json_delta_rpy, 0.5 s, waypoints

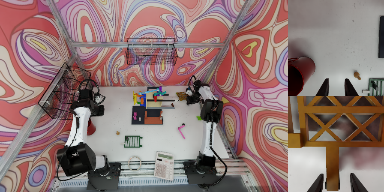R 500 -370 26, 10 8 -99, 22 -97 -6, 39. L 309 348 201, 40 -4 -91, 0 -100 5, 22. Camera -123 65 890, 64 -2 -77, -2 -100 1

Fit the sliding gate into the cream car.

{"right": {"position": {"x": -0.4, "y": 3.8, "z": -8.9}, "rotation": {"roll": 0.2, "pitch": 0.0, "yaw": 0.0}, "grip": 0.42}}
